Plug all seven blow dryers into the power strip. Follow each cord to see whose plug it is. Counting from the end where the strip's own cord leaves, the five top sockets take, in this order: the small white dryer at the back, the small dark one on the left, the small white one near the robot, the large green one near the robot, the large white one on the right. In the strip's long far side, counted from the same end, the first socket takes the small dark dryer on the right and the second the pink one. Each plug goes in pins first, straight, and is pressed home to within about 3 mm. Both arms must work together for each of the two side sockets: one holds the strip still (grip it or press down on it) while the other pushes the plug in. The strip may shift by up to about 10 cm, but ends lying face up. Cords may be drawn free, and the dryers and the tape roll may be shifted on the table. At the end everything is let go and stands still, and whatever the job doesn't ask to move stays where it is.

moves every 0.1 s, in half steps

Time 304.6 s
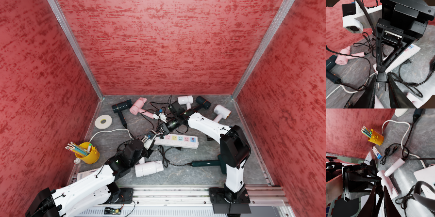C552 R487681336418550470526578557015 L489683332547544577579518442027

R494498487495496503490 L503494501
R494498487495496503490 L501494502
R493498486496496502490 L501494502
R494498487496496502490 L501494502
R494498487496496502490 L501494502
R494498487496496502490 L503494501
R494498487496496502490 L503494501
R494498487496496502490 L502494504
R494498487496496502490 L502494504
R494498487496496502490 L504496503512502492490
R494498487496496502490 L504498504518504487490
R494498487496496502490 L503500505528504479490
R492498488496496502490 L504498507532506475490
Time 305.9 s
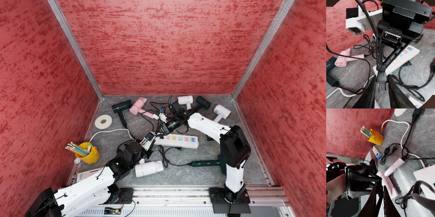C552 R487681336419550470527578557015 L489683332549537579580517442027

R492496488496494504490 L504498507533508477490
R492494488496494504490 L504496507533508477490
R492492488496494504490 L507494505523506484490
R491488487495494507490 L506492504517504489490
R492484484495494507490 L504488503511502495490
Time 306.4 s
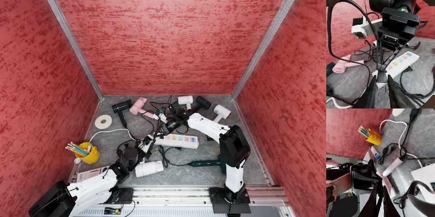C552 R487683336419552471528576558014 L490684333555519581580516442027

R492484484495494507490 L502490504507502496490
R492484484493494508490 L502490504507502496490
R492484484493494508490 L503490501505502497490
R491484482493494508490 L503490501505502497490
R491486482492494506490 L503492501505502497490
R491486482492494506490 L503492501505502497490
R493486481492494506490 L503492501505502497490
R491486482492494506490 L503492501505502497490
R492486484494494505490 L503492501505502497490
R492486484495494507490 L503492501505502497490
R491486482494494505490 L503492501505502497516
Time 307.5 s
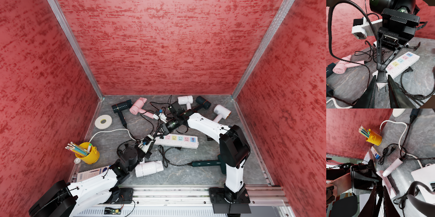C552 R487682337419551471528576558014 L490684333555519581580517442027

R492486484494494505490 L503492501505502497516
R492486484494494505490 L503492501505502497514
R498486501499498507490 L492538502492498511500
R501488506 L487552505487492513500
R499490507 L486556503483492515500
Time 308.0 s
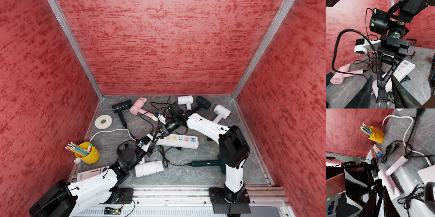C552 R486682333420549467526580555014 L493675333560506580578516440041

R498490505 L486556503483492515500
R498490505 L484556504483492515500
R498490505 L470554481485494514500
R500490504 L457552459485494514500
R500490504 L453558452488496526500
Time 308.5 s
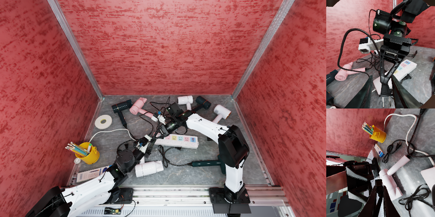C552 R485681332419547465524581554014 L488674331557504582581516443041

R502492513507502501490 L467568456490502538500
R520500521524502495490 L491592478490506556500
R539506528539502489490 L503610492489508568500
R552512532552500483490 L511604499493510571495
R564510535558500477490 L514584502498514568495
